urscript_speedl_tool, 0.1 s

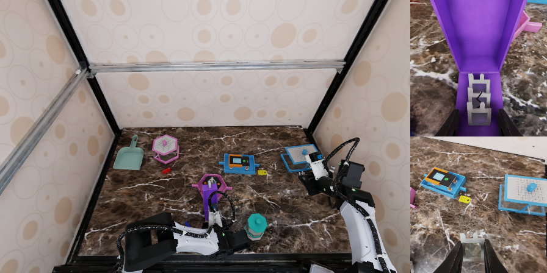R 383 710 431, -26 64 72, 95 2 33, 25. L 26 878 315, -10 68 73, 99 1 12, 43. Camera 907, -1 74 67, 100 1 0

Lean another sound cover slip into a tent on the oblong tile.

speedl(in_tool([0.000, 0.000, 0.000, 0.00, 0.00, 0.00]), a=5) # right
rq_move(197) # right
speedl(in_tool([0.007, -0.002, -0.006, -0.04, -0.02, -0.02]), a=5) # left
rq_move(153) # left
